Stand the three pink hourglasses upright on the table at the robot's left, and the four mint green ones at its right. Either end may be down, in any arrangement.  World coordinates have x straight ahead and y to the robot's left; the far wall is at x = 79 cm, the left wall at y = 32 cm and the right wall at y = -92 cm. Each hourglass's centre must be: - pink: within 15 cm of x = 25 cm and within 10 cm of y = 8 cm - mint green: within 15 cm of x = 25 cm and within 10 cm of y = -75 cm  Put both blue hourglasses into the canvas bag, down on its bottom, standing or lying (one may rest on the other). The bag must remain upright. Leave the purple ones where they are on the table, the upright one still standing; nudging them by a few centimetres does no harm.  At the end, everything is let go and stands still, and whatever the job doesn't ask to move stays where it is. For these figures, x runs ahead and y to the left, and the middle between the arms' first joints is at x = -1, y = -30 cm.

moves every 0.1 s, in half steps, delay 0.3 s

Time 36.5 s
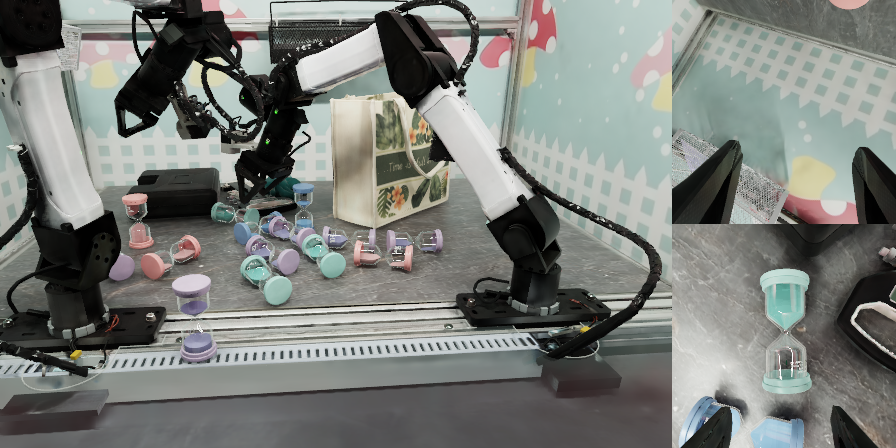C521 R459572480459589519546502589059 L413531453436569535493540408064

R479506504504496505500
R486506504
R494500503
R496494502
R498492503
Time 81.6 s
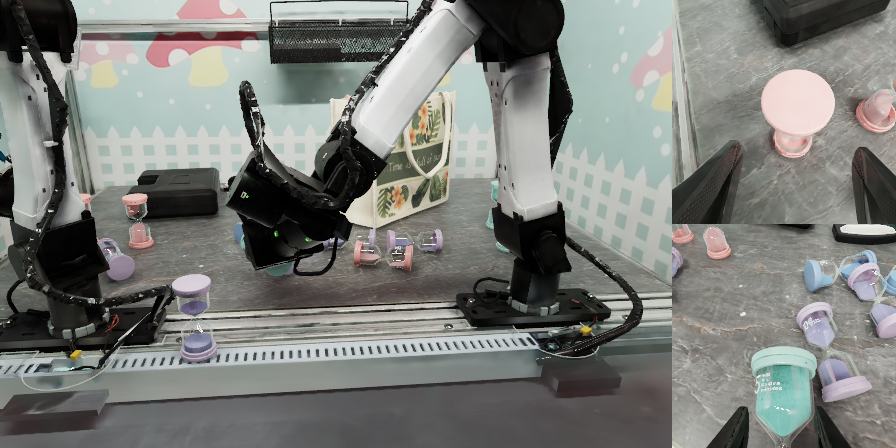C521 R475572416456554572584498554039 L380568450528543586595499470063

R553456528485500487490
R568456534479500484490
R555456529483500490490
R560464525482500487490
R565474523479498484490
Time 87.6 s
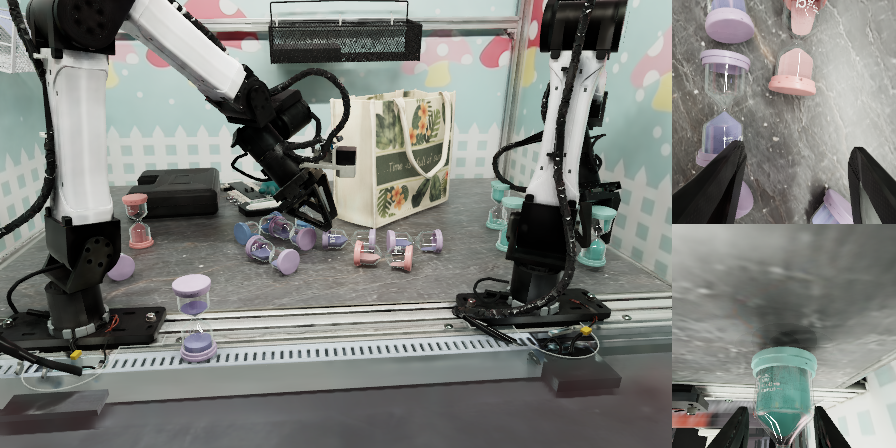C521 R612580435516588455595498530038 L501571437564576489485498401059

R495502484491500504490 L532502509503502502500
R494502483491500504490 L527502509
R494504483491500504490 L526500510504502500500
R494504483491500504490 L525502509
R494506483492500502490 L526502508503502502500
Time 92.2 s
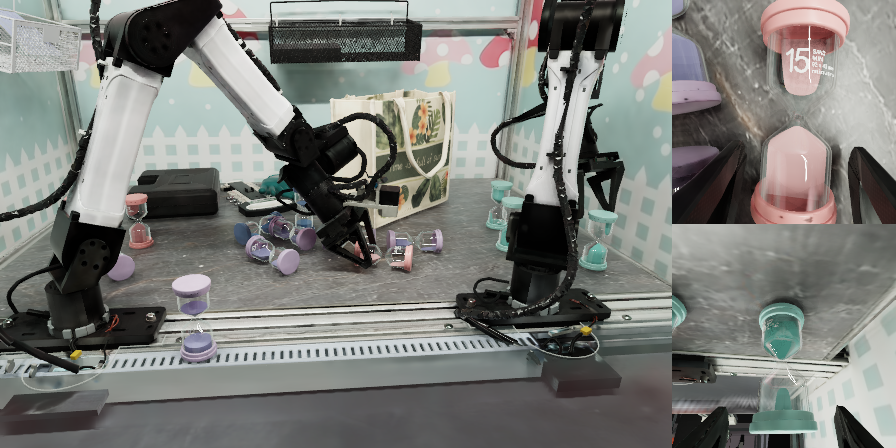C521 R612567439516587454595498530063 L517586435562578486479499402059

hold
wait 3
L500500500500502500460
L500500500500502500460
L500500500500502500460
L501500498500502500460
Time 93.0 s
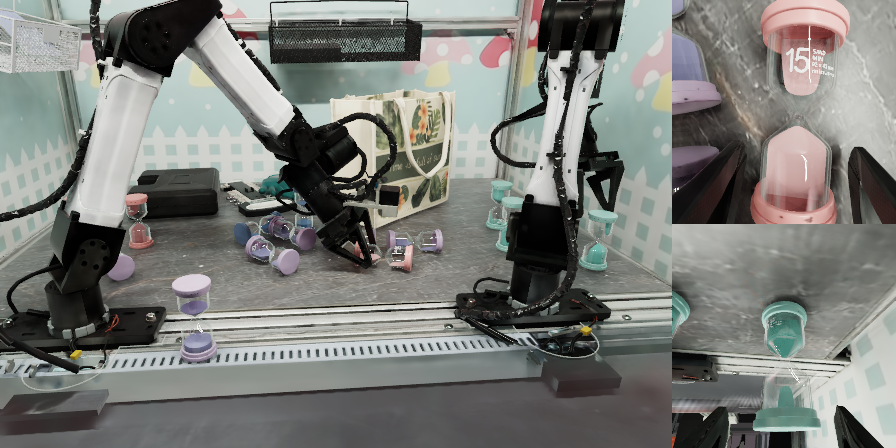C521 R611567439516587454595498530063 L517586435562578486479499402050

L501500498500500500460
L500458500
L502416501
L487374502493494496490
L480336507490488490490
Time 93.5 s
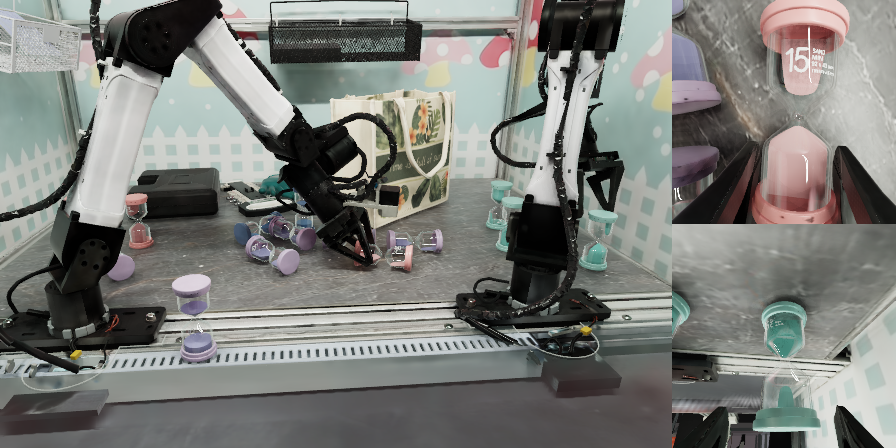C521 R611567439516587454595498530063 L516586435561578486480499402041

L466342508479478484490
L450366506469470482490
L441402499459468483490
L440424491454468483490
L439436486453468482490
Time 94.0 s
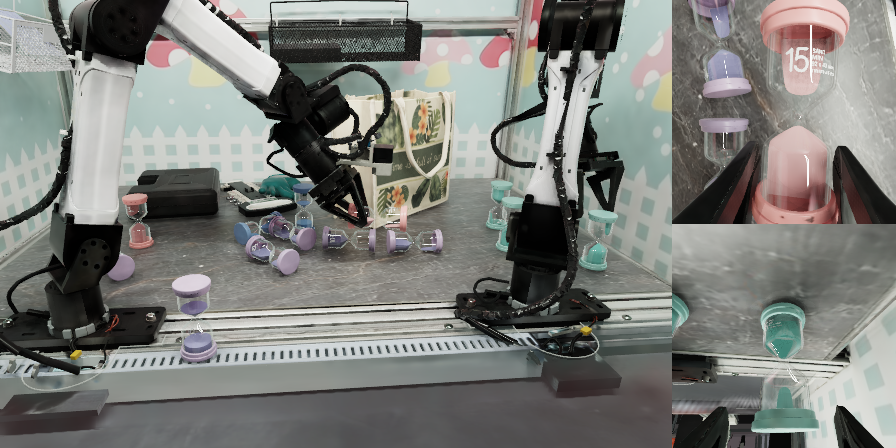C521 R612567439516587454595498530063 L511565437565575487489493401041

L441440487452468480490
L444440489455468479490
L446440490456468477490
L466450487468478479490
L470454488472480480490
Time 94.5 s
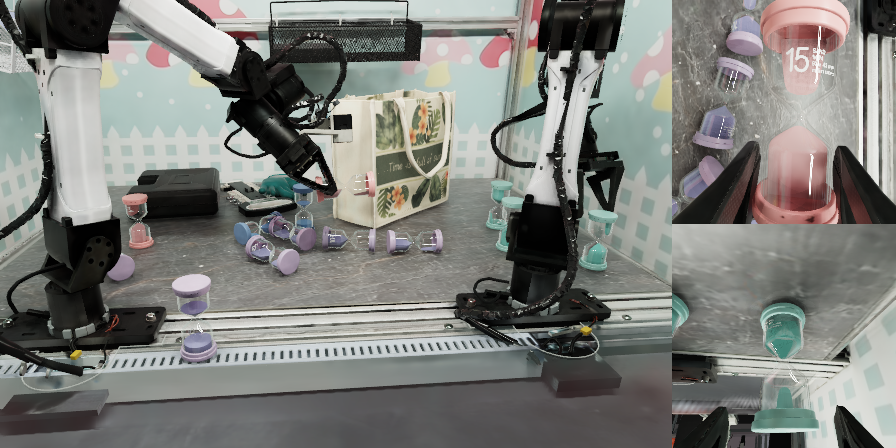C521 R612567439516587454595498530063 L497556439572568486512467406041

L475458488474482481490
L471460490474482481490
L481460494483488481490
L486462492487490483490
L488466489488494484490
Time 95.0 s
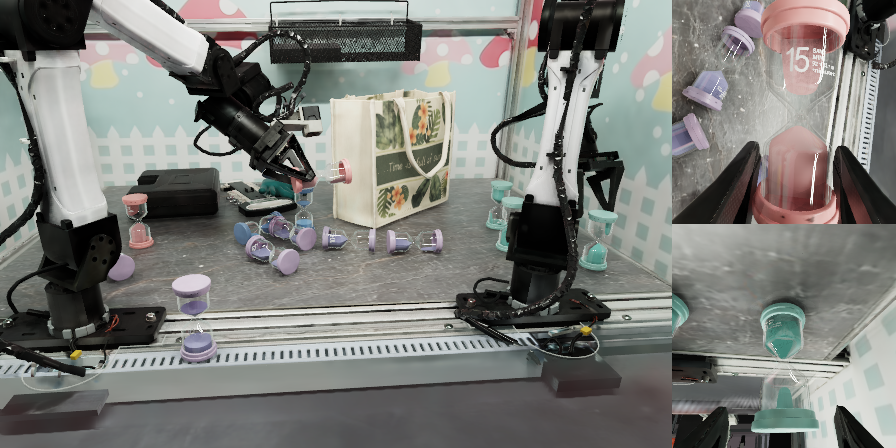C521 R612567439516587454595498530063 L489553439579560487525449418041

L487466490488492484490
L485466494490492485490
L486468492490492485490
L488468493490494485490
L489470491490494485490
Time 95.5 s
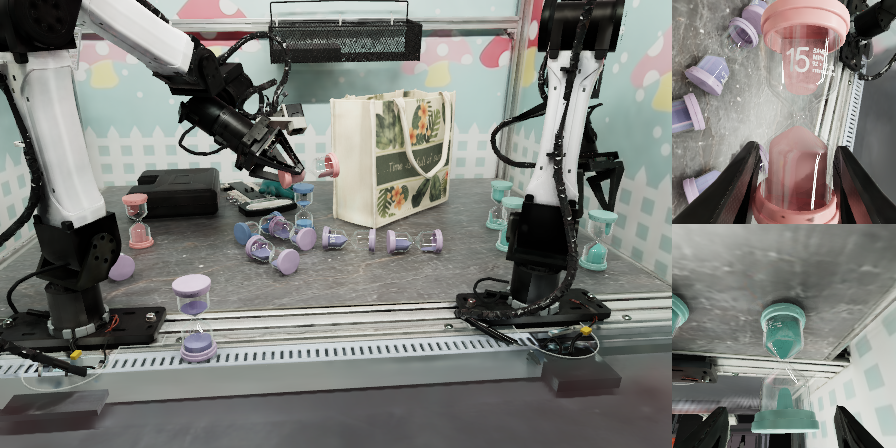C521 R612567439516587454595498530063 L485551439582556489530442425041

L495470493494498487490
L499472490498500487490
L503472490500502488490
L502472492501502489490
L504474493501502489490
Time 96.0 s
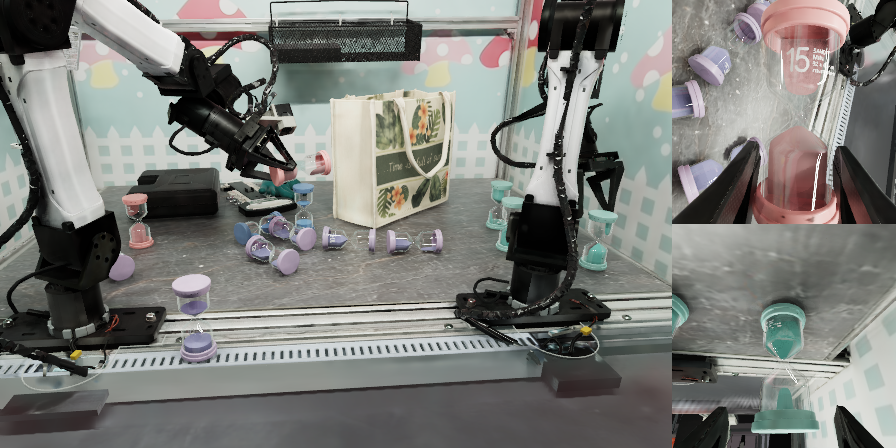C521 R612567439516587454595498530063 L482550439583554490533437430041

L504474493501502489490
L503478495503502490490
L502486497501502494490
L501494498
hold
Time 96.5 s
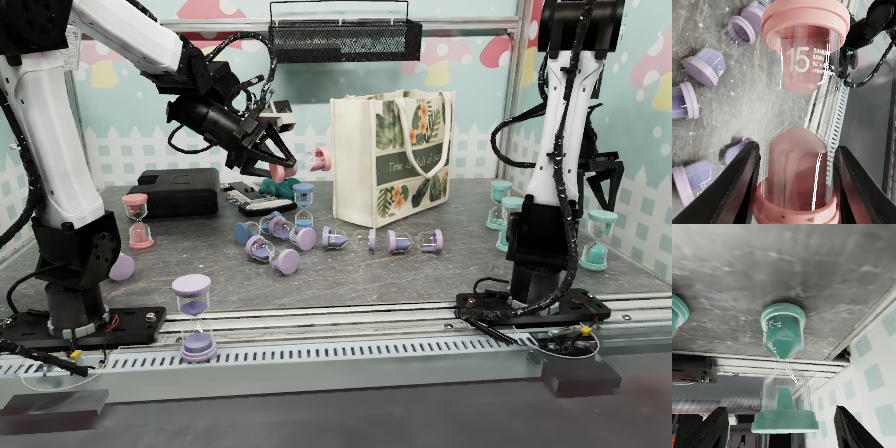C521 R612567439516587454595498530063 L483548438585551490530436430041

hold
L479496504490488497490
L459492507479478493490
L444488505470468488490
L442482501465466485490
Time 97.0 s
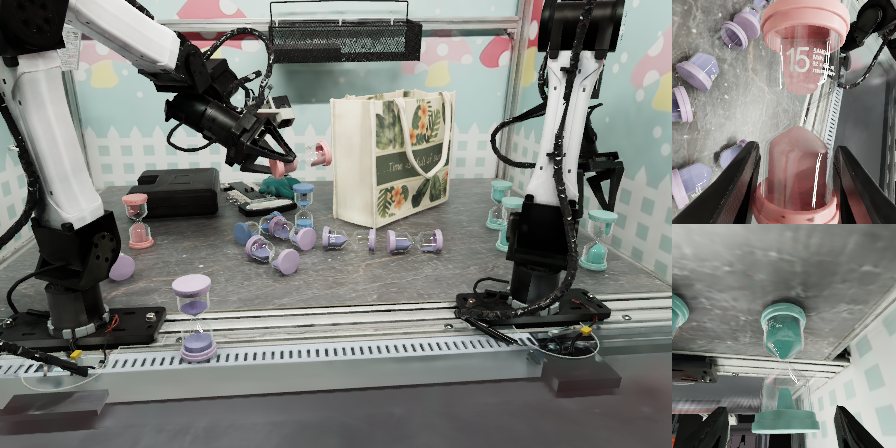C521 R611567439516587454595498530063 L482547438586549489529434430041

L445482496462468483490
L446482497460468482490
L448488494457468482490
L448490491457468482490
L449490492457468482490
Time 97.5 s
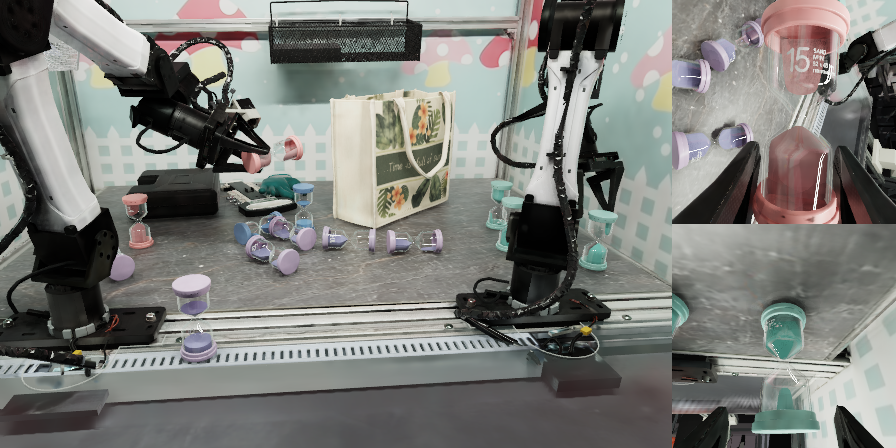C521 R611567439516587454595498530063 L471544440591542502537422449041

L449490492458466481490
L452492491456466480490
L453492489456466480490
L454492492457466478490
L454494492457466478490
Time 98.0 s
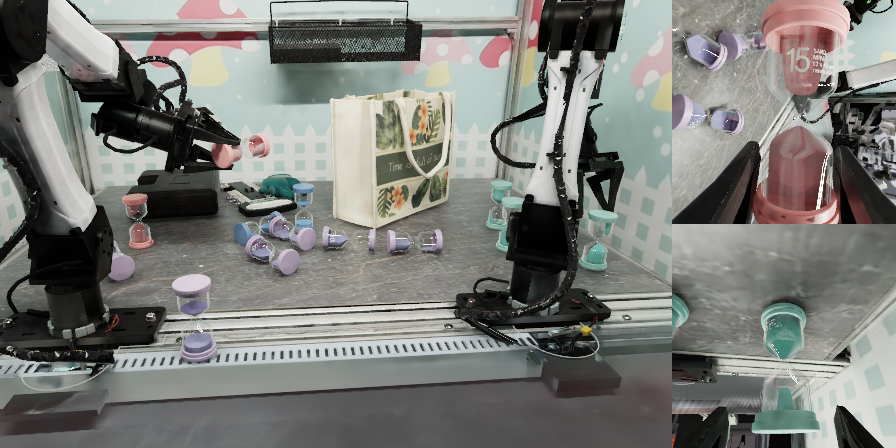C521 R611567439516587454595498530063 L458542441593533518536409480041

L455498490456466477490
L457498491456468477490
L457500491457468475490
L458500490457466475490
L459500488457466475490
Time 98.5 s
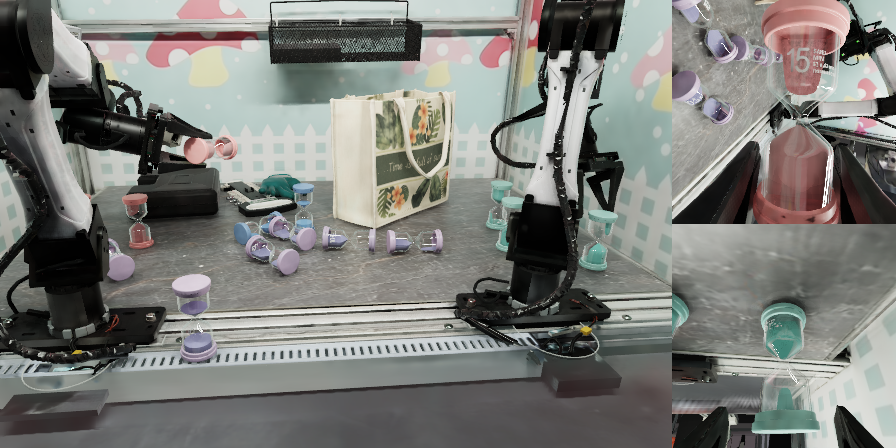C521 R611567439516587454595498530063 L447541441590527535526404509041

L460500489458466476490
L460502489458466474490
L460504489458466474490
L461506487459466472490
L461506487459466472490
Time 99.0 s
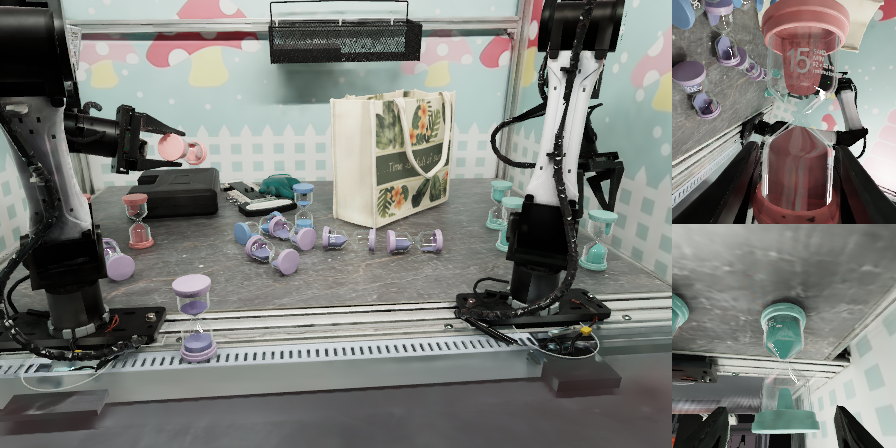C521 R611567439516587454595498530063 L437540441582525552508406533041

L461506487457464471490
L462508485457464471490
L462510485457464471490
L461512484457464471490
L461516484455464470490
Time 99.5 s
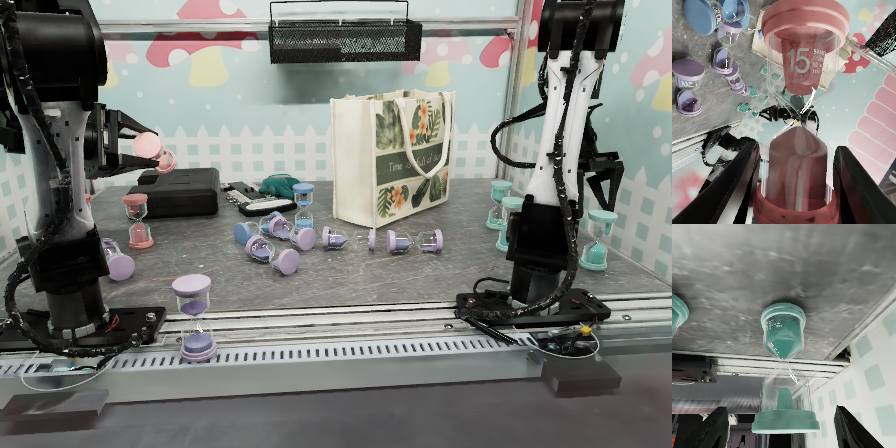C521 R612567439516587454595498530063 L427540440570526566485414549041

L460518482454464472490
L458518481454464472490
L458516481456464473490
L456516480456464473490
L457514478456464473490
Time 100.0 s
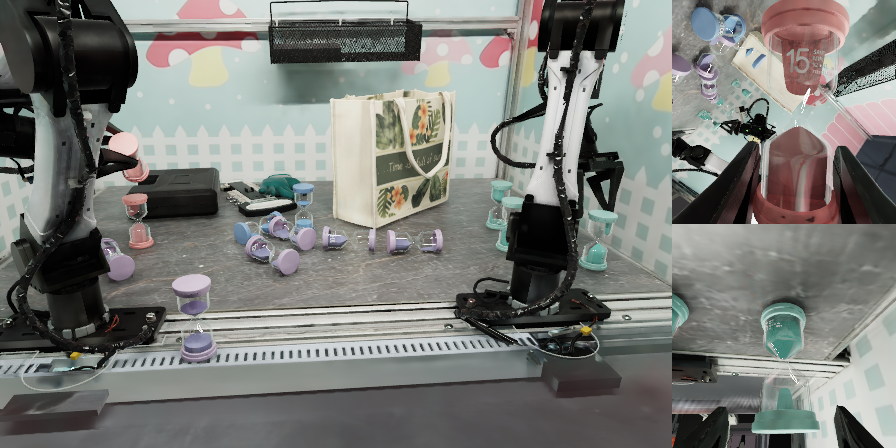C521 R612567439516587454595498530063 L417541438556529577458430557041

L457516475456464473490
L457518475455464470490
L456520473455464470490
L455524470456464468490
L457526466454464467490
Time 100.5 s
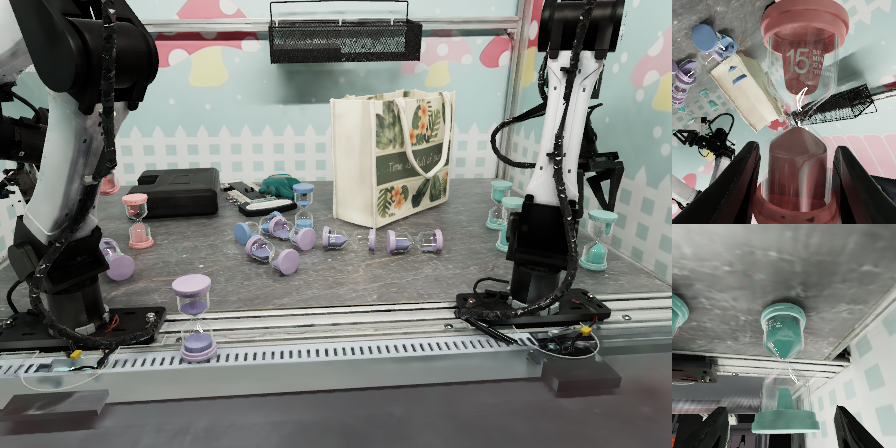C521 R612567439516587454595498530063 L407543435541538583435448555041

L458530465455464465490
L459534463455462465490
L460538461458462465490
L459548458458462465490
L457556457458462465490
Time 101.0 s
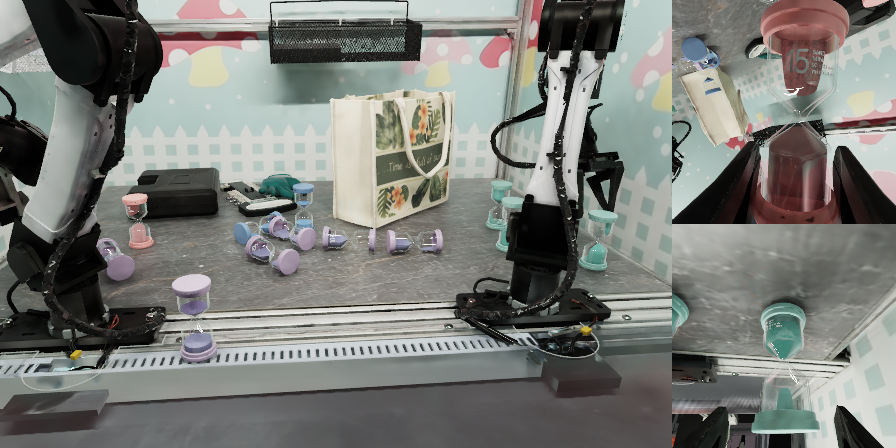C521 R612567439516587454595498530063 L397546431527548583415470544041

L463572463462468469490
L476582470468476475490
L487586474473482478490
L492578477476486482490
L492554482480490486490
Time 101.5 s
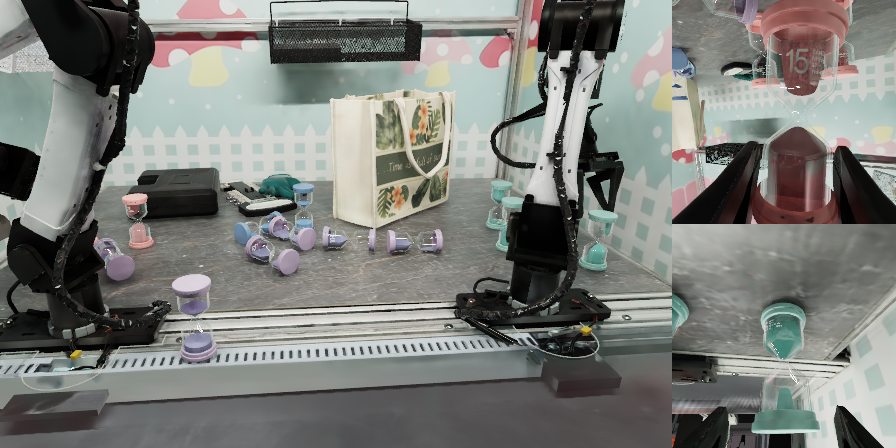C521 R612567439516587454595498530063 L388555425517559579404490527041

L496546486485494489490
L502542488487496490490
L507546488488498489490
L509542489488498489490
L509538489487498490490
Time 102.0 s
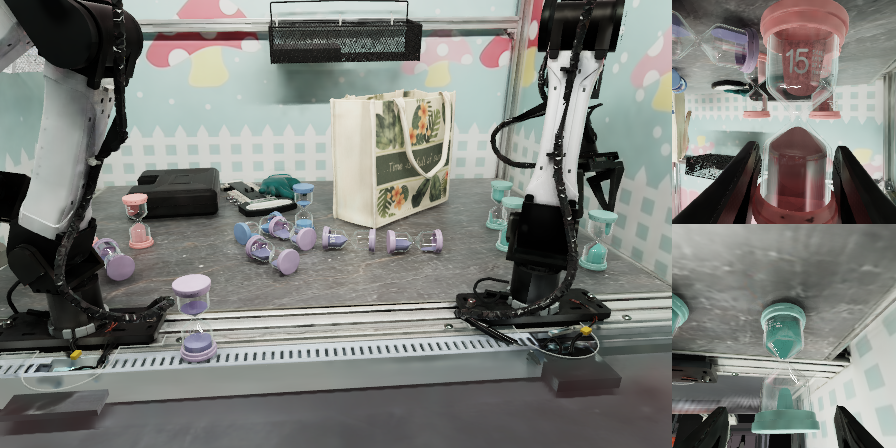C521 R612567439516587454595498530063 L386564424515562577403495522041

L509536489489498491490
L509534489489498491490
L510534490488500489490
L511530488488500489490
L511524488488500489490
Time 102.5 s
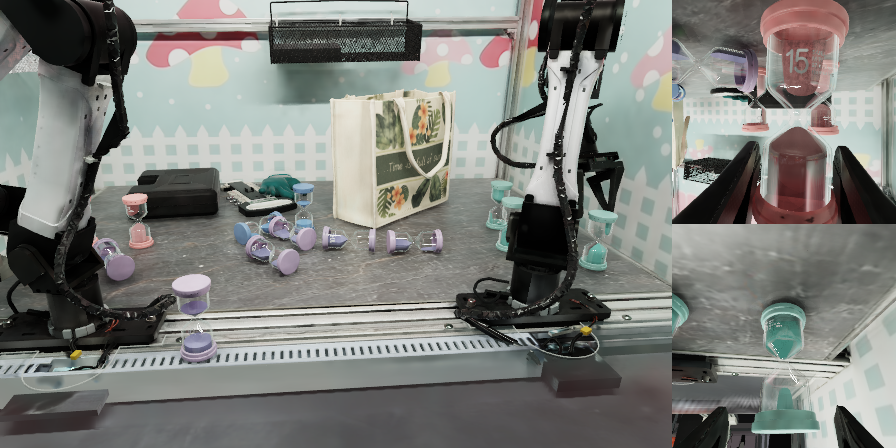C521 R612567439516587454595498530063 L386569424514562577403495522041

L513520489488500489490
L513518489488500489490
L514518487488500489490
L516518488488500489490
L515516490490500490490
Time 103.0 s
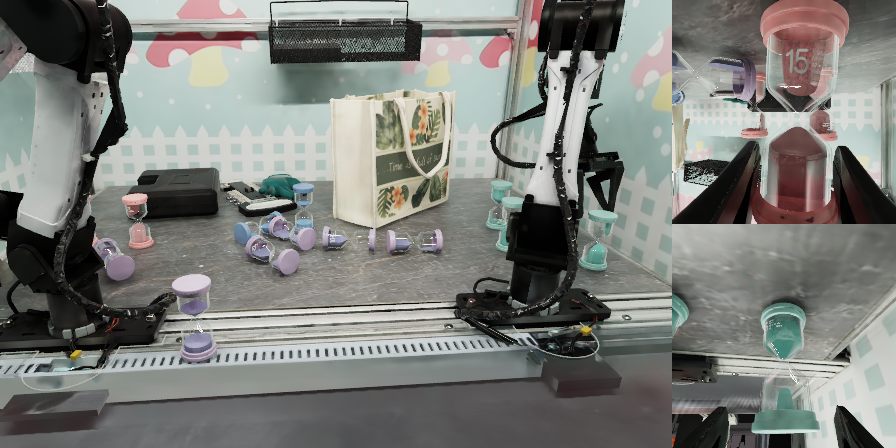C521 R612567439516587454595498530063 L385570424514562577403495522041

L514510492492500491490
L512506495495498493490
L508502498
L505502498
L504502498
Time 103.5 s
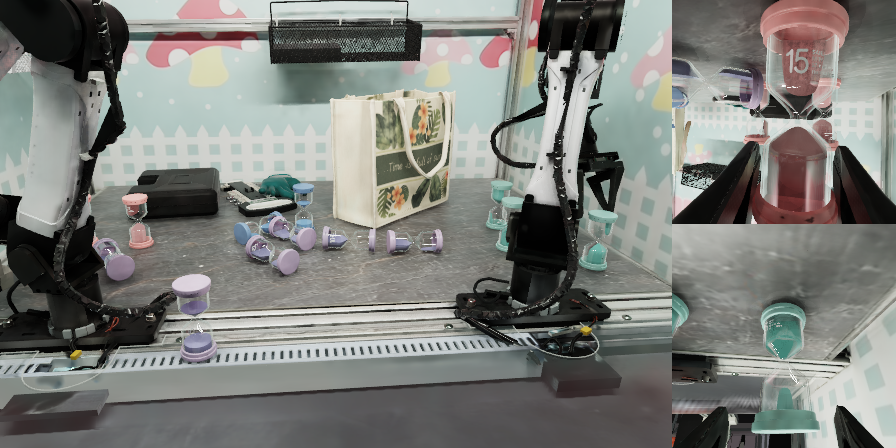C521 R612567439516587454595498530063 L386572422516565574402499522041

L504502498
hold
hold
hold
hold
hold
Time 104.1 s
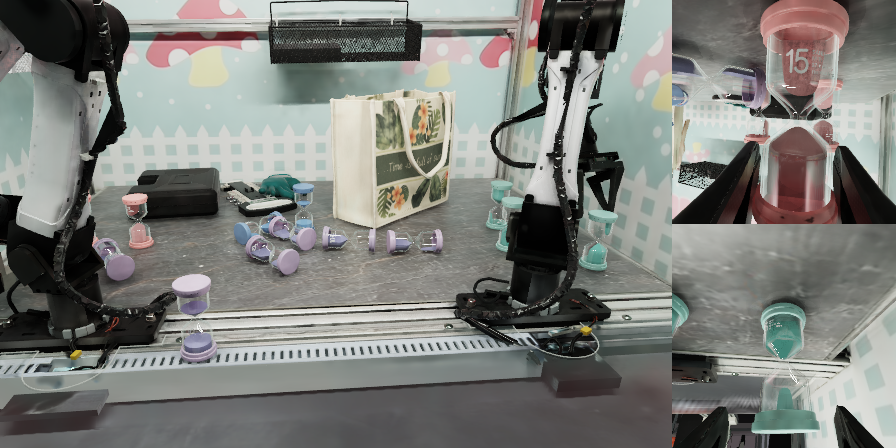C521 R612567439516587454595498530063 L387572422516565574402500521041

R492490509503494499500 L500500500500502500524
R486478517504486500500 L500500500500502500524
R474466526507478499500 L500500500500502500522
R468452532510474499500 L496498502
R456436537514468499500 L492486498
R445426536517462498500 L492474491
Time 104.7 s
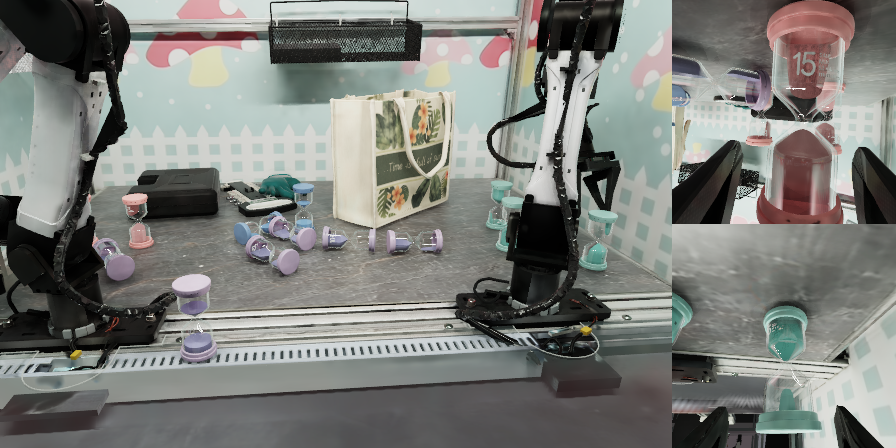C521 R609567441518587454594499535063 L388573422517566573402502521064

R451434525516468500500 L490470490
R444440517513466501500 L486458485
R439444514512464502500 L488454481
R447454512512470502500 L489458482
R438456513514466503500 L491452479
